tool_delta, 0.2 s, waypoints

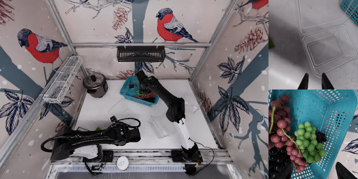R 68 721 620, -6 84 54, 0 -55 84, 69. L -96 753 277, -16 77 62, 86 -20 47, 19. Camera 880, 0 77 64, 100 0 0

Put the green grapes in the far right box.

R503491527493481514521 L500500500500500500501
